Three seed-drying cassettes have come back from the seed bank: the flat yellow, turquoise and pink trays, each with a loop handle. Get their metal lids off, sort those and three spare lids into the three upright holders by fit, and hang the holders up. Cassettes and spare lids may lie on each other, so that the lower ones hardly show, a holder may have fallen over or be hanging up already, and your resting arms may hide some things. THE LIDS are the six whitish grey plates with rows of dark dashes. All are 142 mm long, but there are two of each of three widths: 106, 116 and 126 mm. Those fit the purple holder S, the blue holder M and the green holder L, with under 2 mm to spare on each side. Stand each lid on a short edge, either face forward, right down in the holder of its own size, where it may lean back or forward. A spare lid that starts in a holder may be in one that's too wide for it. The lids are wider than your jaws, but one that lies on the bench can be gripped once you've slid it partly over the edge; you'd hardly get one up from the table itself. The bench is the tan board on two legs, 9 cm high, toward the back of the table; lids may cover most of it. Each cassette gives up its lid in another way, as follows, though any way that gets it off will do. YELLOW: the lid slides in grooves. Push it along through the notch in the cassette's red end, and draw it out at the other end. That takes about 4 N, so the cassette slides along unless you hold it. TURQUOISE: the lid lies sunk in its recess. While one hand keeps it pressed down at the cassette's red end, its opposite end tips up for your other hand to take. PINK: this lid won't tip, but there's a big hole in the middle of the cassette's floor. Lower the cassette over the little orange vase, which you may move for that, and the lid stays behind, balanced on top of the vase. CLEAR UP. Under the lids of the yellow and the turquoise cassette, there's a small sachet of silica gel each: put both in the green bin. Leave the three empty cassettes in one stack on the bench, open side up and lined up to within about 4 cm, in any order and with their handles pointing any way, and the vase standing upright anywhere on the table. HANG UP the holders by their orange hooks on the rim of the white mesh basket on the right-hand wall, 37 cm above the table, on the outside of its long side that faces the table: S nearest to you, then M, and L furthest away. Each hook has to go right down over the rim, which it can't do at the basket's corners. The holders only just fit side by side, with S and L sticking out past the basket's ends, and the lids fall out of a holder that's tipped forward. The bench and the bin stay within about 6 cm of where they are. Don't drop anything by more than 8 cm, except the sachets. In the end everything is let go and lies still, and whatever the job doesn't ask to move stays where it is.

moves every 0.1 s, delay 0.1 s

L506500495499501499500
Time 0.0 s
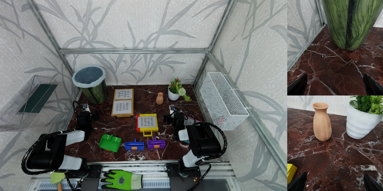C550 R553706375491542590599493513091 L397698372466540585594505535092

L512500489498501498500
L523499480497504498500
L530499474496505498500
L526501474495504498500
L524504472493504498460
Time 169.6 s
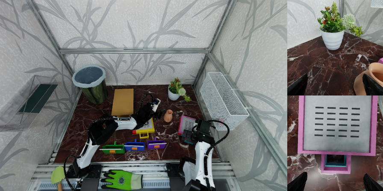C550 R581702325513591540595501467091 L531692382564525573575500434090

L500488500
L501488499
L501491499
L501495500
L501499499
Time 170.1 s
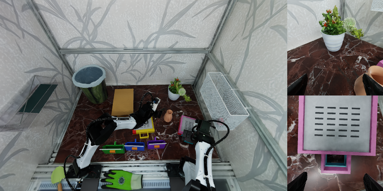C550 R581702325513591540595501467091 L530689382564524573576499434090

hold
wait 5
R501503502 L502501498505503503500
R501506503 L503500496509506506500
R502514506 L503500494516510508500
R503519509 L503502490520513510500
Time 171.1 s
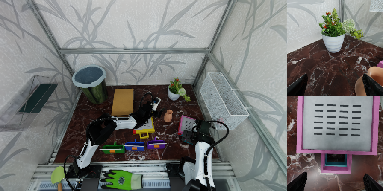C550 R581703324512591539595501467091 L531688382564522573575503433090

R504522512503500498500 L501506488522515511500
R505522514504500498500 L499510489523515512500
R506515515505500498500 L498509489524515512500
R505508516505500498500 L498509489525515512500
R505501515505500498500 L498513487525515512460
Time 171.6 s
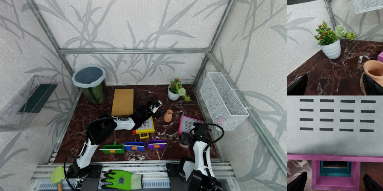C550 R581714324512592536594501467091 L531685380573511568563529428090

R503499511505499498500 L499515486525515512460
R502498508504499498460 L498518485525515512461
R501498506503499499460 L498522484524515513480
R501497506503499499479 L497526484524515513490
R501497506502499499487 L497530484523515514500
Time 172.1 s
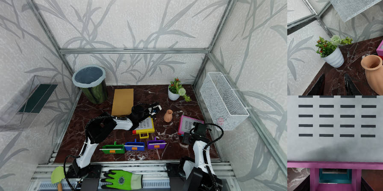C550 R582714326512592538594501467064 L530681377582499557548556433032

R501497506502499499487 L497531483523514514500
R501497506502499499487 L496532482523514514500
R501497506 L496532481523514513500
R501497505 L495533481523514513500
R501492504 L494534482523514513500
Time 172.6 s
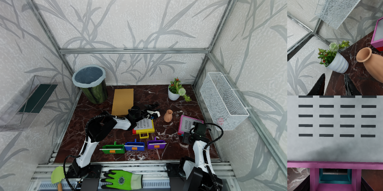C550 R582714327512591539594501467064 L529681373589493544532579448032

R501487502 L494534481523514513500
R500474501501499499490 L494535481522514513500
R500462501501498499490 L494536480522514513500
R500454492498494498490 L493538480521514513500
R498456480495490498490 L492540480521514513500
